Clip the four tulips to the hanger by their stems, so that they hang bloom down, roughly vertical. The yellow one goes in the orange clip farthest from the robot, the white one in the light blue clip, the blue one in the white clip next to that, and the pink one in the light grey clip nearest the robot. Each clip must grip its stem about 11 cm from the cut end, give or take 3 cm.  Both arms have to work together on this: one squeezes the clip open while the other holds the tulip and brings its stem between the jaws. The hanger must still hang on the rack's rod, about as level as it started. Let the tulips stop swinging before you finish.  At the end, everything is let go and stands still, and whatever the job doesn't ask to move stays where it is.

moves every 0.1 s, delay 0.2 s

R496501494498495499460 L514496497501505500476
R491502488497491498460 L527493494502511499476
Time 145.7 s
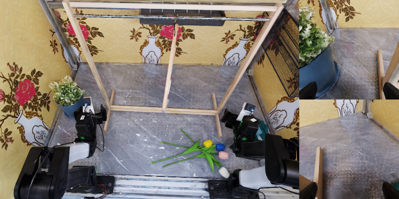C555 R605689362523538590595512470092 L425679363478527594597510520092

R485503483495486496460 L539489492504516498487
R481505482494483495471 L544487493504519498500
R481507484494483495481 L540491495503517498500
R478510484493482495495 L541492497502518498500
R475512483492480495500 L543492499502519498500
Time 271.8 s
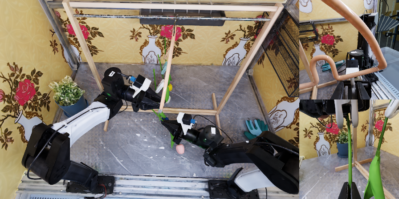C555 R510659332410492543543503590004 L511626332594499466466507406018

R502483498505500506497 L501513499492501504500
R502483498505500506497 L501513499492501504500
R502483498506500506497 L501513499492502503500
R502483498506500506497 L501513499492502503500
R502483498506500506497 L501513499492502503500
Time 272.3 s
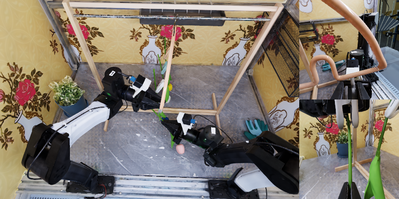C555 R510659332410492544543503590004 L511626332594499466466507406018

R502483498506500506497 L501513499492502504500
R502483498506500506497 L501513499492501504500
R502483498506500506497 L501513499492501504500
R502484497506499506497 L501512499492501503500
R502483497506499506497 L500512498492502503500
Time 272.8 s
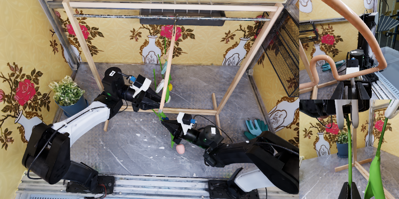C555 R510659332410492544544503590004 L511626332594499466466507406018

R502483497506499506497 L500512498492502503500
R502483498506500506497 L501512499492502504500
R502483498506500506497 L501513499492502504500
R502483498506500506497 L501513499492501504500
R502483498506500506497 L501512499492501503500
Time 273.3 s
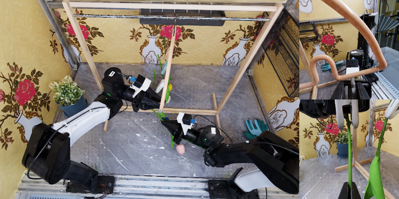C555 R510659332410492544543503590004 L511626332594499466466507406018

R502484498506499506497 L500512498492502503500
R502483498506499506497 L500512498492502503500
R502483498506500506497 L501513499492502504500
R501484498506500506497 L501513499492502504500
R501484498506500506497 L501512499492501504500
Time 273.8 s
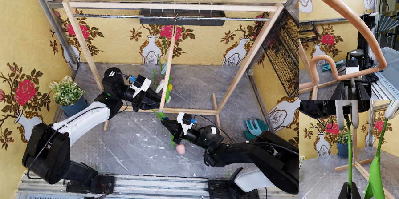C555 R510659332410492543543503590004 L511626332594499466466507406018

R501484498506500506497 L501512498492502503500
R502483497506500506497 L500512498492502503500
R502483498505500505497 L500512498492502503500
R502483498505500505497 L501512498492502503500
R502484498505500505497 L501512499492502504500
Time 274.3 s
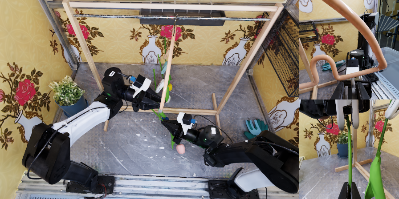C555 R510659332410492543543503590004 L511626332594499466466507406018

R502484498505500505497 L501512499493502504500
R502484498505500505497 L501512499493502504500
R502484498505500505497 L500512498492502503500
R502484497505500505497 L500512498492502503500
R502484497505500505497 L500512498492502503500
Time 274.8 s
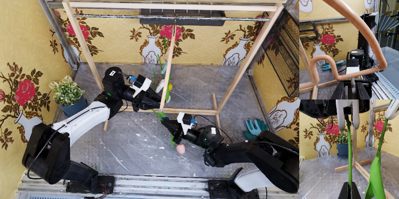C555 R510659332410492543543503590004 L511626332594500466466507406018

R502484498505500505497 L500512498492502503500
R500491499503500503497 L501511498493502503500
R499498500500500500497 L501510499493502503500
R499504500499500499497 L501509499493502504500
R499511500498500498497 L501508499493502504500
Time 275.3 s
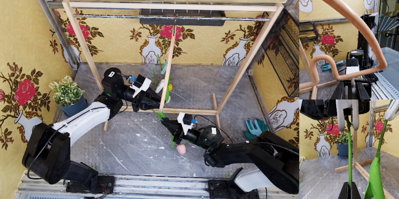C555 R510658332410491543543503590004 L511626332594499466466506406018

R502516499498500498497 L501508499493502503500
R504520498 L500507498493501503500
R509519496 L500507498493501503500
R512517496498500498497 L500508498494501503500
R513517496497500497497 L500507498494502503500
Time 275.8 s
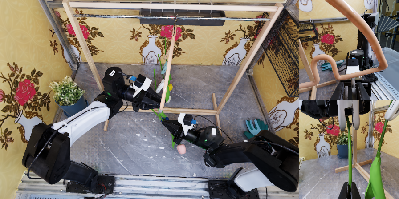C555 R511658332410490543543503590004 L511626332594500466466505406018

R510516498497500497497 L500507497494502502500
R510515498496500497497 L500506496494503502500
R510515498496501497497 L500506496494503502500
R512515498496501497497 L500506497495503502500
R512516498496501496497 L500506496495503502500
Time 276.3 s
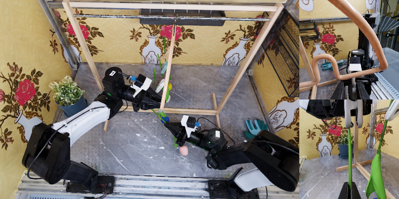C555 R514659330410489541542502591004 L511626333594499467467504406018

R509517499495501496497 L499506496496502502500
R506528500492501493497 L499506496496503502500
R503530502491501493497 L499505496496502502500
R503529502491501493497 L499505496496503502500
R503529502491501493497 L499505496496503502500
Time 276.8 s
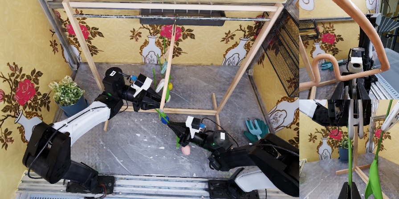C555 R516655328410484541542499591004 L511626333594499467467503406018

R503529502491501493497 L499505496496503502500
R502528503491501493497 L499505496496503502500
R501526503492501493497 L499505496496503502500
R500522503492501494497 L499505496496503502500
R499519503493501495497 L499505495496503502500
